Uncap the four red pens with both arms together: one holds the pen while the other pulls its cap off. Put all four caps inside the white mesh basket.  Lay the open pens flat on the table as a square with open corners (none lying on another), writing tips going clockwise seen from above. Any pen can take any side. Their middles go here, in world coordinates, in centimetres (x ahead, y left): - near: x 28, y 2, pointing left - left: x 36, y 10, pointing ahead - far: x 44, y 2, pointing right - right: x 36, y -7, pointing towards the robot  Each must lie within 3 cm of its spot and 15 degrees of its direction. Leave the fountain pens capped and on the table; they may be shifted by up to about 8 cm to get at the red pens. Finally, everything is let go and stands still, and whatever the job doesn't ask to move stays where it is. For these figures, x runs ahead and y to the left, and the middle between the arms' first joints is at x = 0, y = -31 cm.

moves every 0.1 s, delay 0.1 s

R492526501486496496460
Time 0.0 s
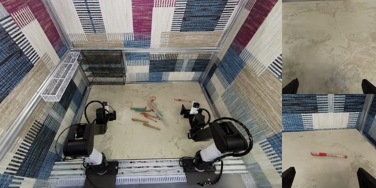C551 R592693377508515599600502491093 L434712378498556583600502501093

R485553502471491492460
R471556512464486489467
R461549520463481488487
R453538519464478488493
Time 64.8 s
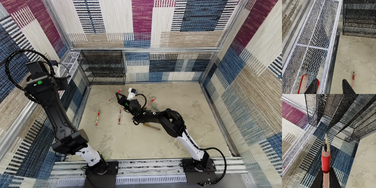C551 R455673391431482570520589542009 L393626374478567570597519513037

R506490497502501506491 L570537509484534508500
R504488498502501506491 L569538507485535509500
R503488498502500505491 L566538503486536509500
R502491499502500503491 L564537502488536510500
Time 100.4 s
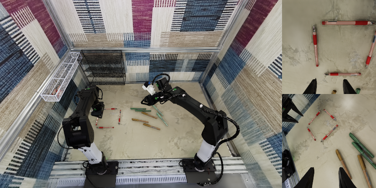C551 R503668369425564515554547570037 L427694358503600499498501600039

L502496500
L501497500
L500498500
hold
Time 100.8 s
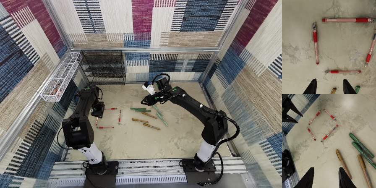C551 R503668369425564515554547570037 L428693358504600500498500600039

hold
hold
hold
hold
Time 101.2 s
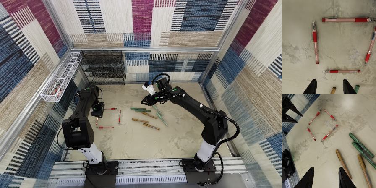C551 R503668369425564515554547570037 L428693358504600500498500600039

hold
hold
hold
hold
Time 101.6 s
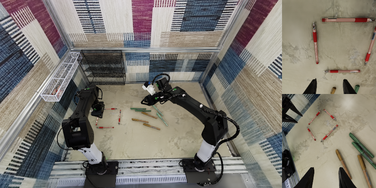C551 R503668369425564515554547570037 L428693358504600500498500600039

hold
hold
hold
hold
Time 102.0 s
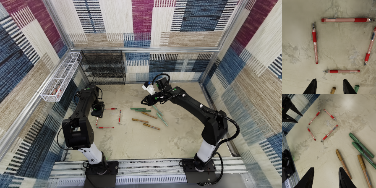C551 R503668369425564515554547570037 L428693358504600500498500600039

hold
hold
hold
hold
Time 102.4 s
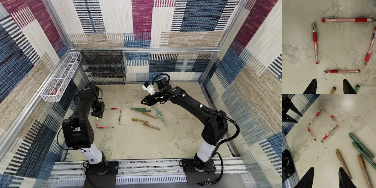C551 R503668369425564515554547570037 L428693358504600500498500600039

done
